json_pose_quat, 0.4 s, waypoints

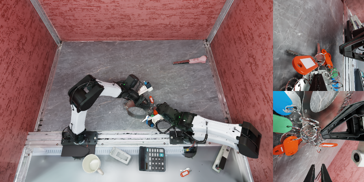R 167 -149 70, 68 33 -65, 44 53 72, 10. L 196 -90 38, -30 -79 -53, -70 -19 68, 1. Camera -189 -20 968, 46 0 -89, -1 -100 -1
{"right": {"position": [0.167, -0.149, 0.070], "rotation": [0.271, 0.366, 0.832, 0.316], "gripper": 0.010}, "left": {"position": [0.196, -0.090, 0.038], "rotation": [0.480, 0.769, -0.417, 0.066], "gripper": 0.001}}

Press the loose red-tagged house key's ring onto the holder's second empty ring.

{"right": {"position": [0.168, -0.164, 0.093], "rotation": [0.269, 0.368, 0.832, 0.315], "gripper": 0.019}, "left": {"position": [0.193, -0.089, 0.031], "rotation": [0.425, 0.779, -0.446, 0.119], "gripper": 0.000}}
